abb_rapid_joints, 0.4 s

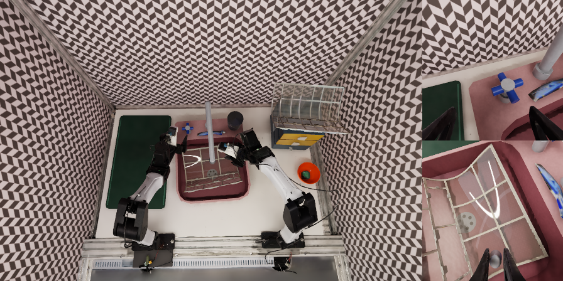R joints 23 107 85 -41 -30 -44, 378 -50 141, 15 62 -77, 96 -27 -2, 13. L joints -12 100 53 25 5 3, 489 189 149, 88 -27 -38, -30 -95 -1, 83. Camera 89 27 1150, 35 0 -94, -1 -100 0
T_ROB_R: MoveAbsJ [23.2,107.1,84.9,-40.8,-30.4,-43.7], vmax, fine, tool0;
T_ROB_R: g_MoveTo 13.1;
T_ROB_L: MoveAbsJ [-12.4,100.3,53.4,25.0,4.8,3.1], vmax, fine, tool0;
T_ROB_L: g_MoveTo 83.1;

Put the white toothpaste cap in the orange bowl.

T_ROB_R: MoveAbsJ [16.6,94.3,70.8,-34.5,-26.1,-35.6], vmax, fine, tool0;
T_ROB_R: g_MoveTo 0.0;
T_ROB_L: MoveAbsJ [-13.9,105.8,62.5,15.8,7.9,4.8], vmax, fine, tool0;
T_ROB_L: g_MoveTo 82.3;
